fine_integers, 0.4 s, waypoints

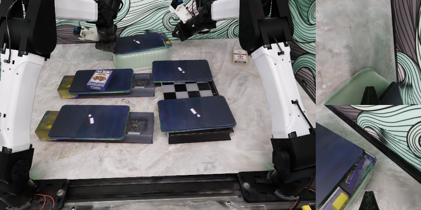R 617 -99 93, 56 59 -58, 73 -69 0, 0. L 572 174 76, 62 18 -76, 78 -17 60, 0. Camera -218 -13 508, 71 -1 -70, -3 -100 -2
61689,-9909,9254,-23031,-9927,-11873,0,57171,17411,7648,20123,17945,8881,0

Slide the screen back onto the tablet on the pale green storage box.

61486,-9397,7980,-22801,-9968,-11815,0,57150,17408,7611,20124,17929,8884,0
